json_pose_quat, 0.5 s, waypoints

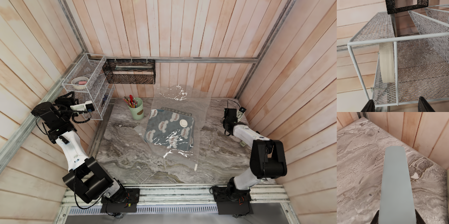R 406 -407 127, 55 -59 -59, -74 -68 -1, 32. L 384 522 387, 100 6 -5, -6 11 -99, 46. Camera -121 55 881, 63 -2 -78, -1 -100 1
{"right": {"position": [0.406, -0.407, 0.127], "rotation": [0.180, 0.815, -0.359, 0.417], "gripper": 0.032}, "left": {"position": [0.384, 0.522, 0.387], "rotation": [0.528, -0.499, 0.527, -0.442], "gripper": 0.046}}

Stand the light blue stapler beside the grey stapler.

{"right": {"position": [0.401, -0.437, 0.119], "rotation": [0.236, 0.768, -0.425, 0.417], "gripper": 0.021}, "left": {"position": [0.385, 0.523, 0.386], "rotation": [0.527, -0.500, 0.527, -0.442]}}
